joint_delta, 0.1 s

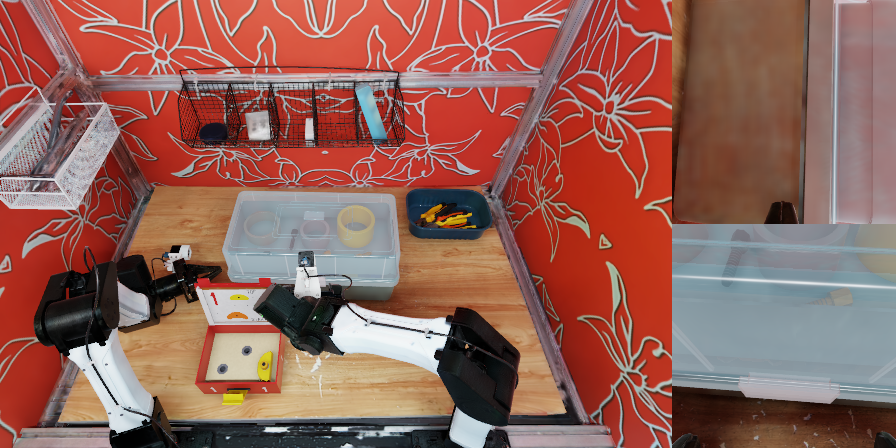R joints 64 98 70 -27 46 47, 290 7 153, 82 3 -57, 3 -100 0, 83. L joints 18 115 40 52 78 -67, 383 255 87, 47 -88 -9, 4 -8 100, 0. Camera -132 -56 877, 64 1 -76, 0 -100 -1

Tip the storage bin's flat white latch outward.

R490513501520491488501 L500500500500500500501
